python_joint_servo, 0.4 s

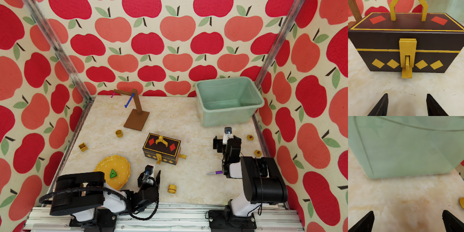R joints -2 93 19 50 4 -6, 381 -329 78, 91 -11 -40, -6 -99 13, 93. L joints -77 100 19 43 -56 -34, 201 48 50, 90 -24 -35, -25 -97 1, 51. Camera -87 -64 885, 61 2 -79, 1 -100 -1
right.servo_j([-0.037, 1.623, 0.335, 0.875, 0.067, -0.112])
right.gripper.move(0.093)
left.servo_j([-1.343, 1.745, 0.325, 0.759, -0.982, -0.587])
left.gripper.move(0.051)

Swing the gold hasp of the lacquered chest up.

left.servo_j([-1.213, 1.894, 0.364, 1.007, -0.817, -0.431])
left.gripper.move(0.050)
